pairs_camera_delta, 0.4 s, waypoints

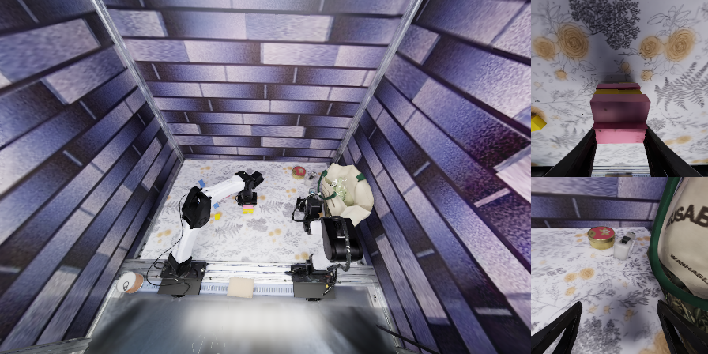R 255 132 946, 19 -42 89, 98 11 -15, 94. L -100 163 927, -2 63 77, 100 2 1, 57. Camera 894, 2 -63 -78

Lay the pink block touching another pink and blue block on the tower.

R: position x=+0 y=+0 z=+0 rotation rx=+0.0 ry=+0.0 rz=+0.1 | L: position x=-2 y=+2 z=+5 rotation rx=-0.2 ry=-0.4 rz=-0.1 grip=+26
